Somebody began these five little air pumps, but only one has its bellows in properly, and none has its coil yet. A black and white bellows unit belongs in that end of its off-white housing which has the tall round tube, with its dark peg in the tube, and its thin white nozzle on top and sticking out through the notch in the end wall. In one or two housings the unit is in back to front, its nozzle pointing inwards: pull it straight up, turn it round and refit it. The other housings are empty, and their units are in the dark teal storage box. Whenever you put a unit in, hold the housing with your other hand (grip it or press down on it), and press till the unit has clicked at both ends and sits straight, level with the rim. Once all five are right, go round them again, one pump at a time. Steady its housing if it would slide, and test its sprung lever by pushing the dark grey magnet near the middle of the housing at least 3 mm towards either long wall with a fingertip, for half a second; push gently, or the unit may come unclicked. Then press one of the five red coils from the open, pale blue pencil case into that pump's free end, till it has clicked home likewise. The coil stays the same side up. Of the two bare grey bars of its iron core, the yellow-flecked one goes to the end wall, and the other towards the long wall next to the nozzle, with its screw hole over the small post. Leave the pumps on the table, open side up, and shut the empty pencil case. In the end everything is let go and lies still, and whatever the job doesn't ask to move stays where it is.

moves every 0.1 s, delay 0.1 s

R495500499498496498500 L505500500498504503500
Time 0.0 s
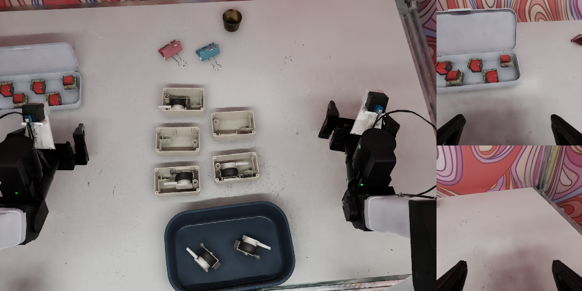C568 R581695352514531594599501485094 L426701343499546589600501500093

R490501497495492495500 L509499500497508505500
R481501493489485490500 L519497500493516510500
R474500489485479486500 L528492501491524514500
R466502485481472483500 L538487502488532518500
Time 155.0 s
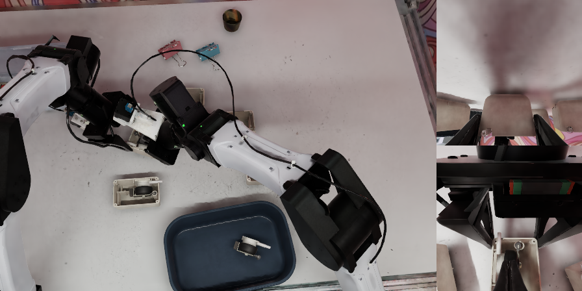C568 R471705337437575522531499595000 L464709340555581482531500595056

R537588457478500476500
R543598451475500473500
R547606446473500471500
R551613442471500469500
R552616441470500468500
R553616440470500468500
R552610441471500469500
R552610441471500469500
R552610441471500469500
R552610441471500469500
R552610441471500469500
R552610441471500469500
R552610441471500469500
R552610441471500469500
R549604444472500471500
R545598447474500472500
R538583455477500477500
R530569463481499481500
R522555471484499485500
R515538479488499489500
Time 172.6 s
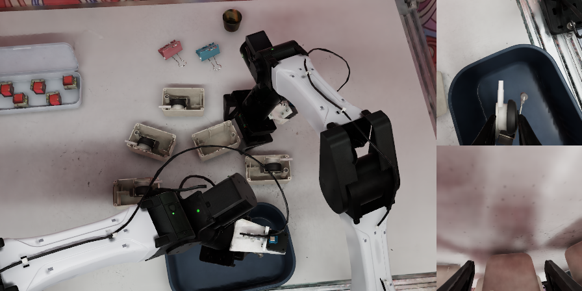C568 R518712343461590480536496407077 L522695283553584497481509402022

R492493495498496514500 L488470570502477494490
R492496494498497510500 L486473578503475493490
R492497493498497507500 L484476582503474493490
R494498494498498506500 L484479584503473494490
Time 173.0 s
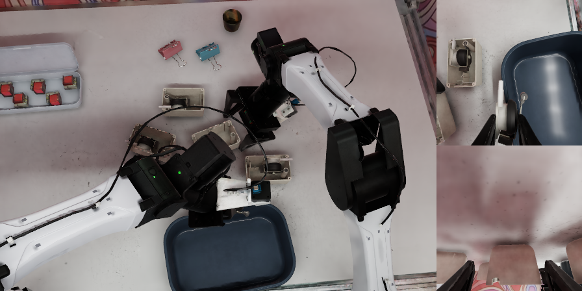C568 R518710343452585479538499408077 L516692300553585507500508400022

R494499495498498505500 L487486582503475494490
R495499495498498505500 L488492577502476495490
R495499495498499504500 L492499563503481495490
R497500496498499503500 L497500554504485494490
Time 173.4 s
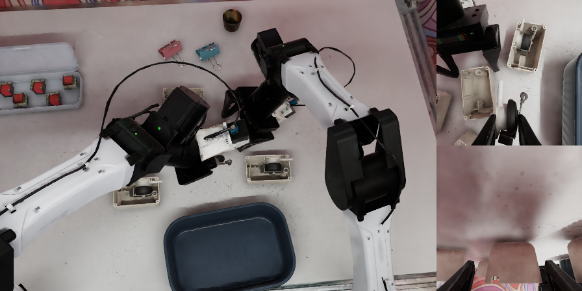C568 R517709343450584478539499408077 L506692324549584522530508405022

R499500497 L503500537505491494490
L507499526505495495490
L508494520505497495490
L508491517505498495490
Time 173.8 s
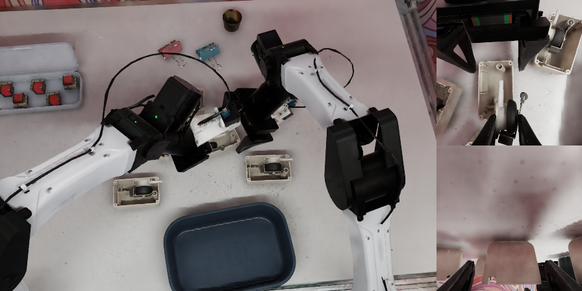C568 R516709342448582477540499408077 L504696331546585526538507408022

L507491516504498495490
L507491515504499495490
L507492515504499495490
L507492515504499495490
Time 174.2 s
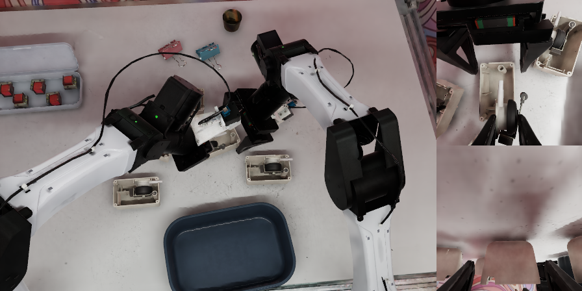C568 R516709342448582476540499409077 L504696332547584527539508408022

L506492513503499496490
L506491510503499496490
L505491506502500497490
L504494503
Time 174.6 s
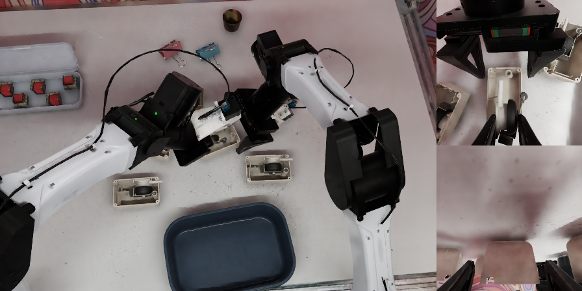C568 R516709342448582476540499409077 L505695335548583530540509409022

L502497500
hold
hold
hold
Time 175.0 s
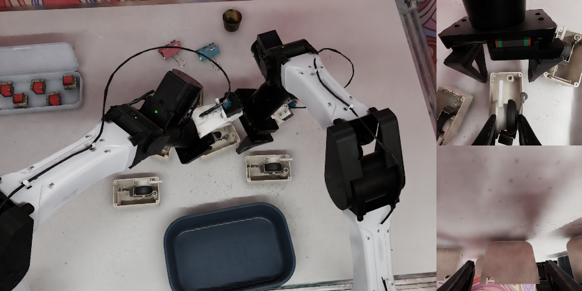C568 R516709342448582476540499409077 L506694336550581530540510409022

R500500501501500500471 L502502501
R500500501500500500471 L504504504
R500500500500500500484 L507506506
R500500500501500500493 L508508506
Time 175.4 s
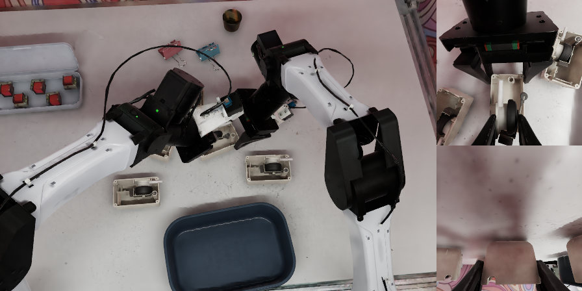C568 R516709342448582476540499409056 L506694336550581530540510409022

R500500501501500500493 L508508506
R500501501501500500493 L508506506
L506503503
R500502500 L504502501
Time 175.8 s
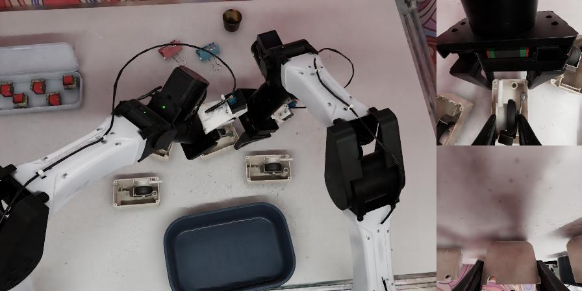C568 R516709342448582476540499409056 L508696339549582530540509409022

L503501499
L503501499
L502501499
L502501499
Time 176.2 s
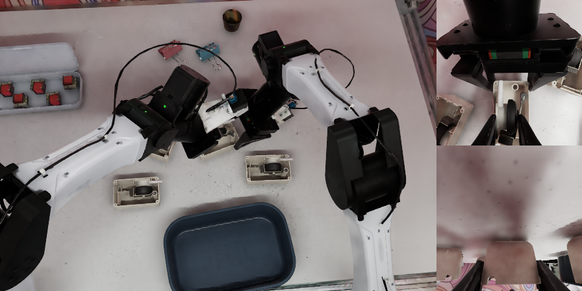C568 R516709342447581476540499408056 L508696339549582530540509409022

L502501500
hold
hold
hold
hold
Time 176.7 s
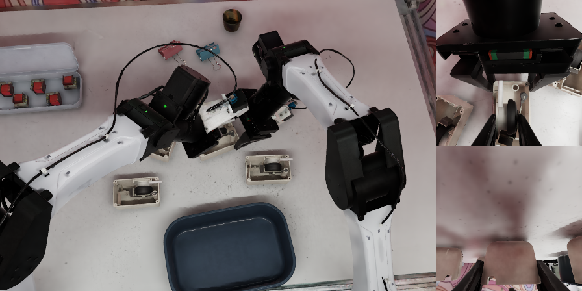C568 R516709342447581476540499408056 L509697339549582530540509409022

hold
L501501501
L502502502500501500490
L503505504500502500490
L504507506500503500490
L503510507500504500490
L504511506501504500490
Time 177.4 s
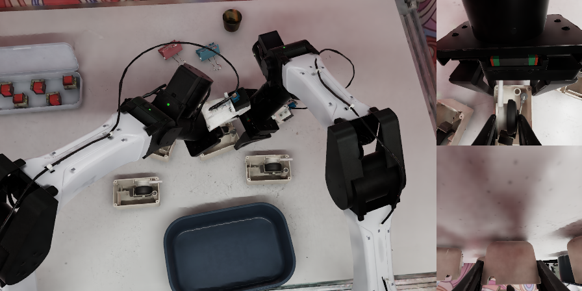C568 R516709342447581476540499408056 L510698341549582529540509409022

L502512504501504500490
L500511503
L498509502
L497508500500501500490
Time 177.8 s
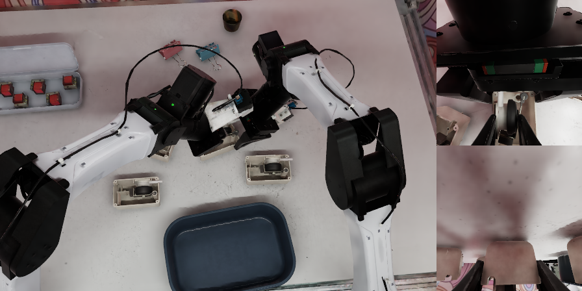C568 R516709342447581476540499408056 L511701342550582529538509408022

L496508499
L494509498
L494509497
L494509497
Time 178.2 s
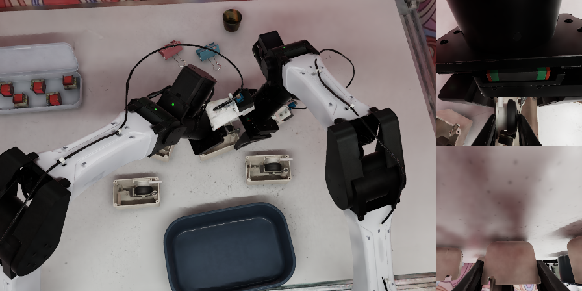C568 R516709342447581476540499408056 L512701343551581530538510408022

L494509497
L494509497
L494509497
L495507497
L497504497
L499501498
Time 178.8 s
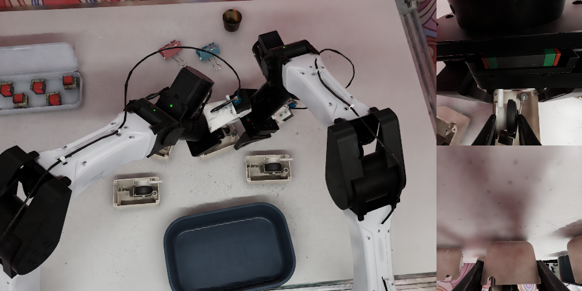C568 R516709342447581476540499408056 L511703342550582529538509408022

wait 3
L500499501
L500500501
L500502501
L499503502
L499505502
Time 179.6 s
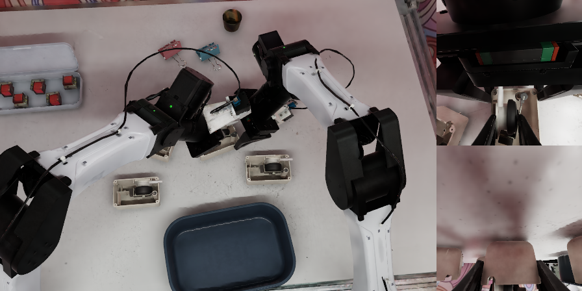C568 R516709342447581476540499408056 L510704342550582528537509407022

L498506502
L499507502
L499506501
L500504501
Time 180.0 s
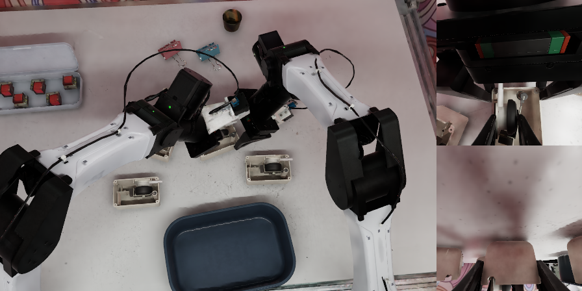C568 R516709342447581476540499408056 L510704342550582528537509408022

L500503501
L500502501500501500514
L500502501500501500510
L499502502500500501506
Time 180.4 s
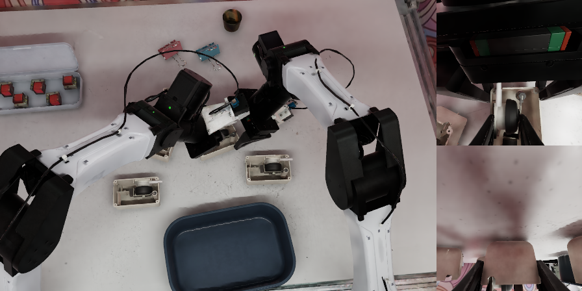C568 R516709342447581476540499408056 L510705342551582527536508407029

L498502504
L498502504
L498502504
L498500503
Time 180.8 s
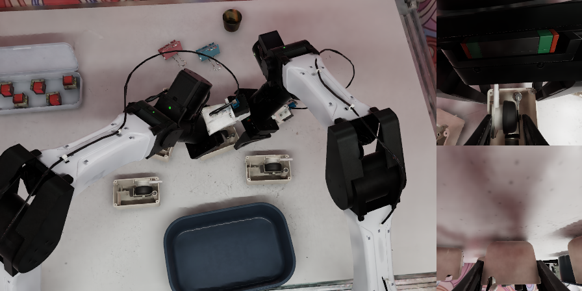C568 R516709342446581476539499408056 L511705341552581526535508407032

L499497503500499501500
L500492503500499498500
L502487503501499496500
L504483503501499490500
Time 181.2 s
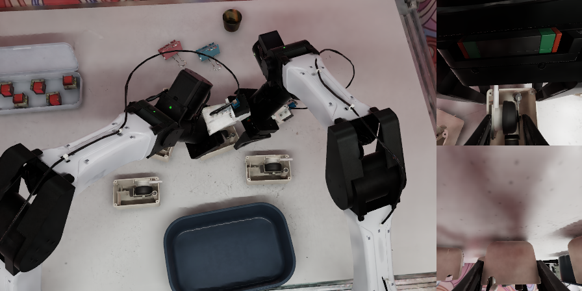C568 R516709342446581476539499408056 L511705341551582526535508407032

L506478504501499485500
L505478504501499482500
L504477503501498481500
L501479502501498485500
